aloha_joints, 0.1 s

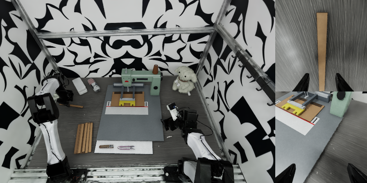R joints -8 61 22 -2 -29 -22, 295 -261 105, 71 39 -59, 48 -88 0, 89. L joints 16 140 122 -69 0 -65, 468 424 38, 3 0 -100, 98 -19 2, 43. Camera -132 -77 875, 64 0 -77, -2 -100 -2
[0.271, 2.436, 2.128, -1.198, 0.003, -1.133, 0.48, -0.146, 1.072, 0.378, -0.040, -0.514, -0.390, 1.00]

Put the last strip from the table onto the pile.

[0.269, 2.474, 2.137, -1.188, 0.005, -1.149, 0.50, -0.146, 1.072, 0.378, -0.040, -0.514, -0.390, 1.00]
